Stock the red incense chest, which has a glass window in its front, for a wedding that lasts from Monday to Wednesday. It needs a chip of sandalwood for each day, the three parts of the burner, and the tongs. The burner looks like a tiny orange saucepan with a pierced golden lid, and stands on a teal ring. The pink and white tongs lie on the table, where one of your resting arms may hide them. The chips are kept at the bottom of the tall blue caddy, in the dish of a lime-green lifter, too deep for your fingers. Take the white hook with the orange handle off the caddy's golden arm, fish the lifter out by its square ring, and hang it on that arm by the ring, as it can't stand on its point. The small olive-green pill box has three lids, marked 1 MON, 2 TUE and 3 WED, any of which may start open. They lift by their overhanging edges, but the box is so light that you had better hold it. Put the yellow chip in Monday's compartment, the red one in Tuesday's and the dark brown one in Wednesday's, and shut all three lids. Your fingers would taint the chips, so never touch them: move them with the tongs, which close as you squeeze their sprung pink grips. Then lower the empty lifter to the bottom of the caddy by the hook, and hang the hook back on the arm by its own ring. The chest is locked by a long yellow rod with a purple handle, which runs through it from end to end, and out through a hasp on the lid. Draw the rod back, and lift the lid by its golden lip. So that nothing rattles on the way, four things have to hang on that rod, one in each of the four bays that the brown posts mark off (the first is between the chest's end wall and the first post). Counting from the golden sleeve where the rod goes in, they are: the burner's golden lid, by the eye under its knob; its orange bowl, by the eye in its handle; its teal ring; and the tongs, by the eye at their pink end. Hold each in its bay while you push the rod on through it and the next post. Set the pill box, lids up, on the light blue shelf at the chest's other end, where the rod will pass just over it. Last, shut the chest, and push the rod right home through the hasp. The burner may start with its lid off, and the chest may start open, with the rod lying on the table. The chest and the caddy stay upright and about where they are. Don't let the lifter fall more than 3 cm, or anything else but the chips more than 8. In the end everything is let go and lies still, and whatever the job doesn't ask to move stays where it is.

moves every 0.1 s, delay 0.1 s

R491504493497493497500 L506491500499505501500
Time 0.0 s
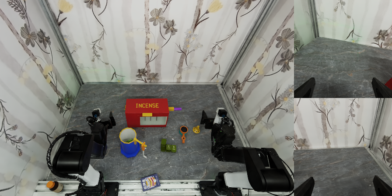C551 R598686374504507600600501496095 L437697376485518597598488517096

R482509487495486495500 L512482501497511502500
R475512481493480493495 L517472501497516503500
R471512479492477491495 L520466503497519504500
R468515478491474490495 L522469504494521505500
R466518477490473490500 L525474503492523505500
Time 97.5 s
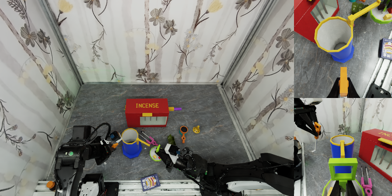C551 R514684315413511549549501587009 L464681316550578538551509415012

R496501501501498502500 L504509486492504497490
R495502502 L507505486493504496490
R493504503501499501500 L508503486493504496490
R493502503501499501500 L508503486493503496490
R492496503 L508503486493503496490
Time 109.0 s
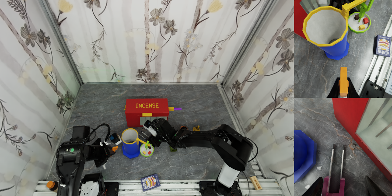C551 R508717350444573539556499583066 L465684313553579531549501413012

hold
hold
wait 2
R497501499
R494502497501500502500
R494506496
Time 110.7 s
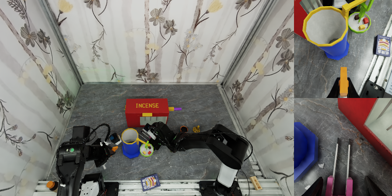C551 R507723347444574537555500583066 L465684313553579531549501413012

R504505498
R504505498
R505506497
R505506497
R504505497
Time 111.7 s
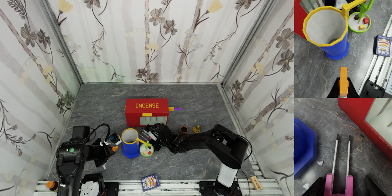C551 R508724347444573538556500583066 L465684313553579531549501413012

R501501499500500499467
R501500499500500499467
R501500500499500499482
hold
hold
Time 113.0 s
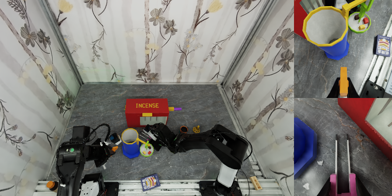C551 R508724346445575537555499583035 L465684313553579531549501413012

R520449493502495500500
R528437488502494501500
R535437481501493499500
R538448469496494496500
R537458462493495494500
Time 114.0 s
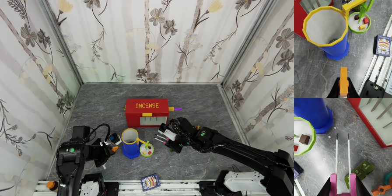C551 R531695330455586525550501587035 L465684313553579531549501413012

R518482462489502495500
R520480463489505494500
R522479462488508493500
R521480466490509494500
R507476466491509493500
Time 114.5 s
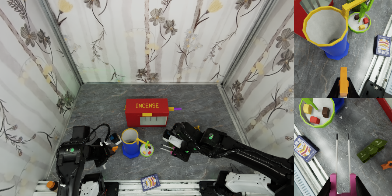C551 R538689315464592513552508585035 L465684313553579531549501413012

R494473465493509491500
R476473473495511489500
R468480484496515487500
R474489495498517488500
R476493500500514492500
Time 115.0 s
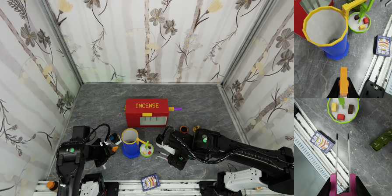C551 R530680303477597507558508581035 L465684313553579531549501413012

R479492501501510496500
R477491501502507498500
R478492501502505499500
R481495501502504499500
R485495501502503500500
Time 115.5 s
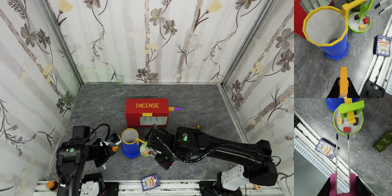C551 R520678303484598509565504576035 L465684313553579531549501413012

R489496501502503500500
R493499502
R495503503
R495505504
R495507505501501499500
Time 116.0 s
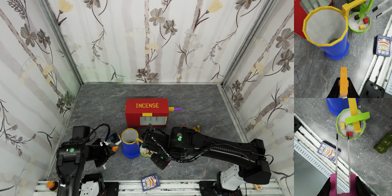C551 R517678303485598510567503575035 L465684313553579531549501413012

R494509505
R495508505
R495504504
R496502503
R497503503
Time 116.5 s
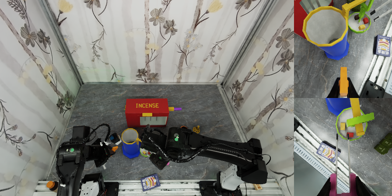C551 R517679303486599509567502575035 L465684313553579531549501413012

R497502503
R497503503
R498503502
R499503502
R500503501
R501502501
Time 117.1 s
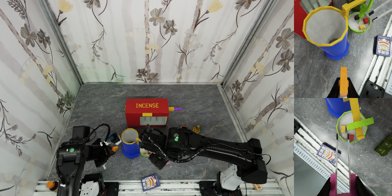C551 R516679304485598511567502574035 L465684313553579531549501413012

hold
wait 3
R497503501500501500500
R494506503500502500500
R494506504
R494506504501503500500
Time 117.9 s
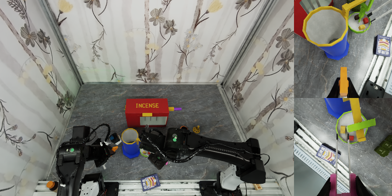C551 R515681304486598511567502574035 L465684313553579531549501413012

R495505504
R496505505
R496506505500502499500
R495506505
R496506505500503499500
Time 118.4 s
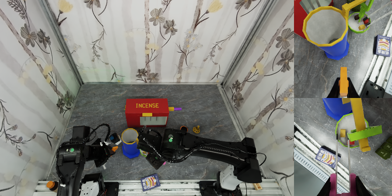C551 R513684305487599511568500573035 L465684313553579531549501413012

R496501503
R497498502
R498496502
R498497502
R498497502
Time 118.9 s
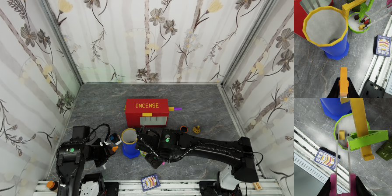C551 R513686306489599512569500572035 L465684313553579531549501413012

R498497502
R498497501
R498497501
R499497501
R498497501
R498497501
R499497501
hold
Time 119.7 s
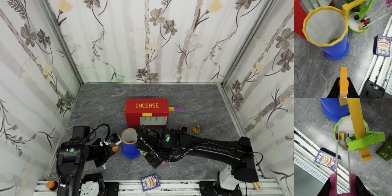C551 R512685306488599512570500571035 L465684313553579531549501413012

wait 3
R500501499
R500502500500499499500
R500504500
R499505500499499498500
R499506500
R499506500499500498500
R500504499
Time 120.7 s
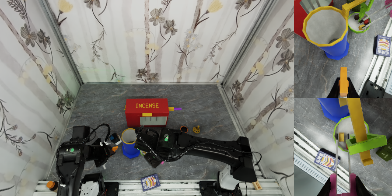C551 R512686307489599512570499571035 L465684313553579531549501413012

R500502499
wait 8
R500501499
R500502499500499499500
R500502499
hold
R500501500500500499490
R500500500500500500490
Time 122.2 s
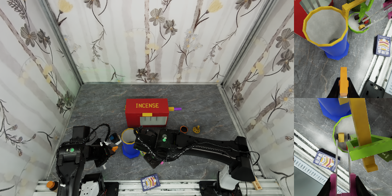C551 R512687307491599511570499571033 L465684313553579531549501413012

R501500500500500500494
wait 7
R504496499
R507491498
R511486495
R514481492
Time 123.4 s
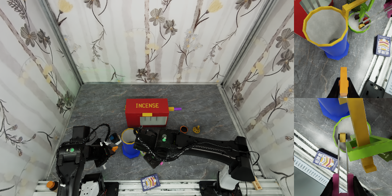C551 R512687307491599511570498571028 L465684313553579531549501413012

R507475490501496504500
R499471489501492507500
R510477494502490509500
R525486499502490509500
R535494503501491508500
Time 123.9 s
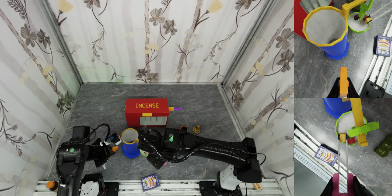C551 R516681304487599511566500575028 L465684313553579531549501413012

R537500508502489509500
R533504512502486511500
R529507512503485512500
R527506513504484513500
R525505514505483514500
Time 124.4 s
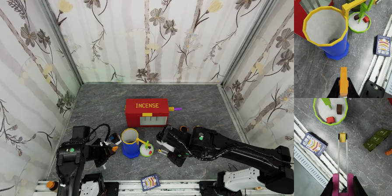C551 R535683308478597512558504581028 L465684313553579531549501413012

R524507515506483514500
R524508516508481515500
R522510517510479517500
R511506512509481514500
R507505513511480514500
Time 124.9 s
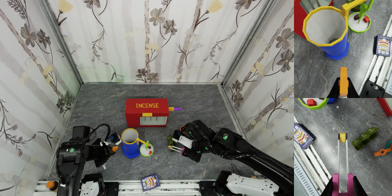C551 R551688316464592514548505588028 L465684313553579531549501413012

R506505515513478515500
R513511519514480516500
R515513520516479516500
R511515520516477515500
R509517521517477514500
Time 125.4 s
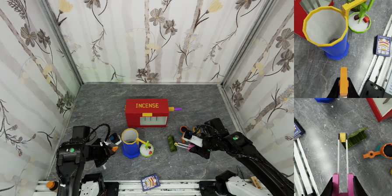C551 R561694323451585518535500594028 L465684313553579531549501413012

R502512516514479512500
R501516514511483512500
R502520514508488513500
R505525513504491513500
R500524510504493513500
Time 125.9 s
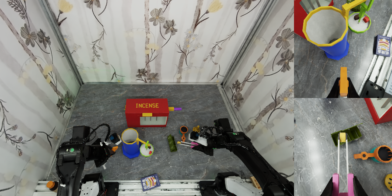C551 R568704329441579518523496597028 L465684313553579531549501413012

R493519509506493515500
R486516505507494516500
R484513504507495517500
R486506503506497514500
R488503501504498512500
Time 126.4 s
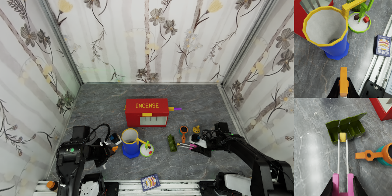C551 R568714331432571516520496598028 L465684313553579531549501413012

R489501499502498510500
R490503494499498509500
R491504492497499509500
R491504491497499509500
R491505490496499509500
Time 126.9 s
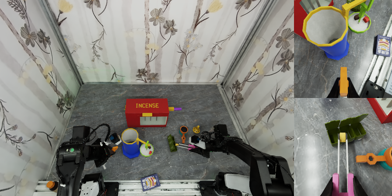C551 R566717331429568517519495598028 L465684313553579531549501413012

R491504490496499509500
R492501492497499508500
R493499494498499507500
R493497495498499507500
R493497494498500507500
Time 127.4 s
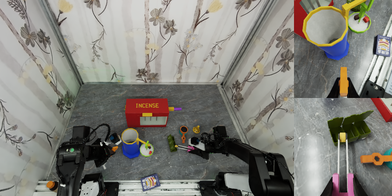C551 R566719330427567516519496598028 L465684313553579531549501413012

R493497494497500507500
R493497494497499507500
R494497495497500506500
R496498496498500504500
R498499497
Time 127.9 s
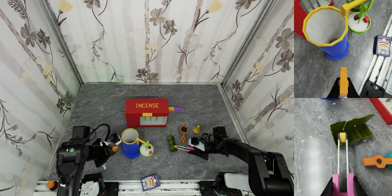C551 R564718329424564515518498598028 L465684313553579531549501413012

hold
hold
hold
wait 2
R498502503
R496503504502501499500
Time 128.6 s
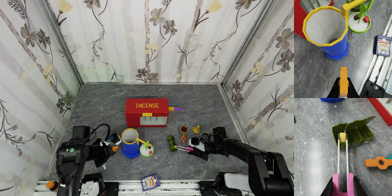C551 R564718329423562515518500598028 L465684313553579531549501413012

R496503504
R496505502
R495505503
R496507501501499499500
R498508500
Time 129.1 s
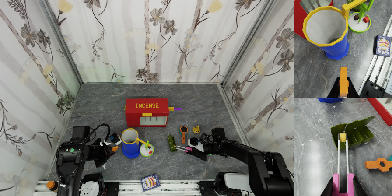C551 R562719329423561516520499598028 L465684313553579531549501413012

R500507500
R500505500
R500503501
R499503501
R499503501
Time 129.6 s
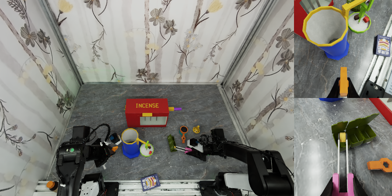C551 R562721329423561516520499598028 L465684313553579531549501413012

R500503501
R500503501
R500502501
hold
hold
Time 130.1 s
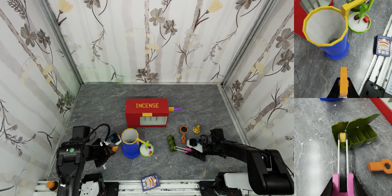C551 R561721328422561515519499598028 L465684313553579531549501413012

R502501501
hold
hold
hold
hold
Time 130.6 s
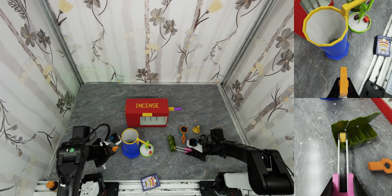C551 R562721329423562516519499598028 L465684313553579531549501413012

hold
hold
R500499500499500500505
R500499500499500500505
hold
R500499502
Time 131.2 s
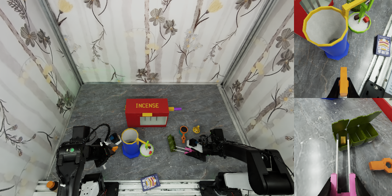C551 R562722328423562515519500598034 L465684313553579531549501413012

R500499502
R500499502
R500499502
hold
hold
hold
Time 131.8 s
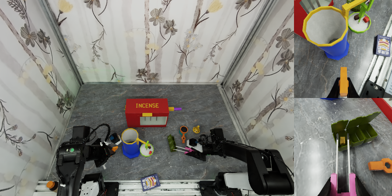C551 R562721328423562515519500598034 L465684313553579531549501413012

hold
R504494492497498500500
R508488483494495500500
R514479485494496500500
R517472488495497500500
R512461496501494498500
R505453501505490497500
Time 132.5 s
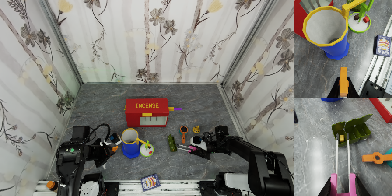C551 R567715329424564513518502598034 L465684313553579531549501413012

R496445503508484494500
R490442502509481492500
R486444495507478490500
R487448491505477489500
R490455487504477488500
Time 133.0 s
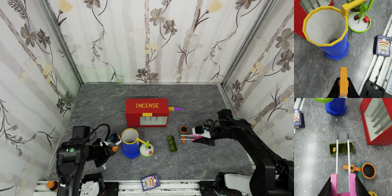C551 R565691336428568509498484599034 L465684313553579531549501413012

R492461485502477486500
R491471485502478485500
R489476488504478484500
R482487490505479484500
R476495494506480484500
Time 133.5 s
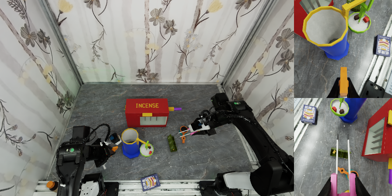C551 R558674337438578498466475591034 L465684313553579531549501413012

R470505495507480484500
R467510498508481484500
R479510500506488487500
R477510504508489488500
R473509505509488488500
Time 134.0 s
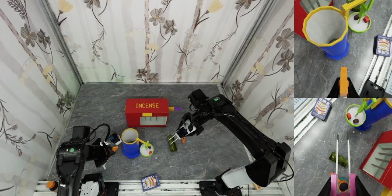C551 R544675334454588489438477575034 L465684313553579531549501413012

R477507505508490490500
R473508504508488490500
R472509505509487488500
R478506505508490490500
R476508500506489489500
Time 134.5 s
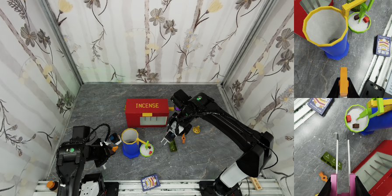C551 R532678335467594490423479560034 L465684313553579531549501413012

R481509499505490489500
R481507501505490489500
R484508497503491489500
R490507495501494489500
R493506495500496490500
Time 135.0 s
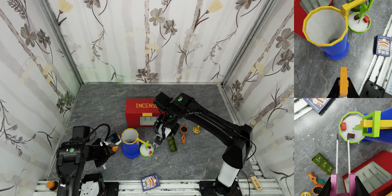C551 R521681334478597491414485548034 L465684313553579531549501413012

R498505495499498492500
R499505496499499493500
R500504497499499494500
R497503497499499495500
R496504497499499495500
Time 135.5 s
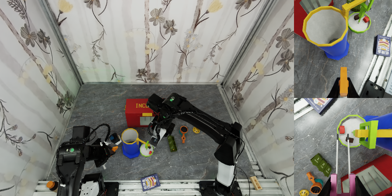C551 R518682334484598490411490545034 L465684313553579531549501413012

R496504496499499495500
R497504496499500495500
R500503497500500495500
R503502497500500496500
R505502497500500496500
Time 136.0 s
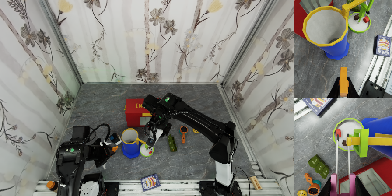C551 R515683333486598489410492544034 L465684313553579531549501413012

R505502498500501497500
R504502498500501497500
R504502498500500497500
R504502498
R503502498
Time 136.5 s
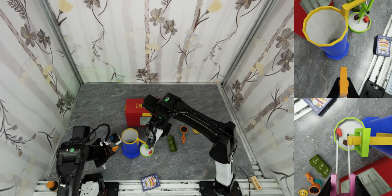C551 R515683333487599489411493544034 L465684313553579531549501413012

R502501498
hold
hold
hold
hold
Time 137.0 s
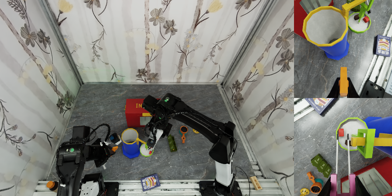C551 R516683333489599489410495544034 L465684313553579531549501413012

R499501500506500496500
R499500500513500492500
R498500501512500493500
R500499503508501496500
R502499507505502498500
R502498508503502500500
